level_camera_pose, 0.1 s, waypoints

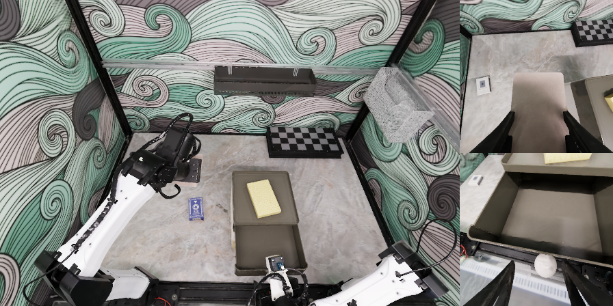R 121 704 156, -19 68 71, 97 4 23, 68. L -115 587 445, 12 78 61, 99 -5 -13, 58. Camera 877, 2 75 66, 100 -2 0
R530676289481568571597504523068 L471647361512578561599495487058

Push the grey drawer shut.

R528673307475543587596502526068 L471647361512578561599496486053
